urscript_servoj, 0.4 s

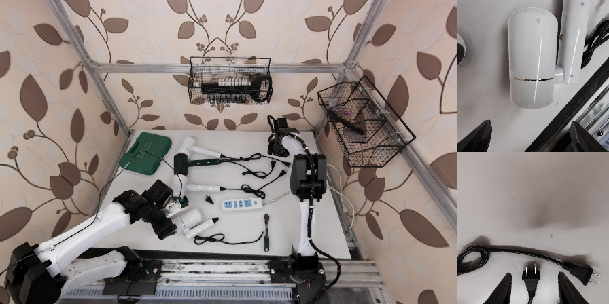R joints 3 130 109 -47 5 15, 528 -297 65, 36 -7 -93, -23 -97 -2, 47. L joints -36 63 43 -59 5 20, 151 181 102, 10 -18 -98, -83 -56 2, 82. Camera -121 -58 878, 63 1 -78, 1 -100 -1
servoj([0.0488, 2.2775, 1.8985, -0.8236, 0.0880, 0.2662]) # right
rq_move(126) # right
servoj([-0.6319, 1.0909, 0.7475, -1.0355, 0.0848, 0.3491]) # left
rq_move(30) # left

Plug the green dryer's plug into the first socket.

servoj([0.0555, 2.2857, 1.9025, -0.8591, 0.0691, 0.2607]) # right
rq_move(123) # right
servoj([-0.6215, 1.0855, 0.7705, -1.0723, 0.0694, 0.3536]) # left
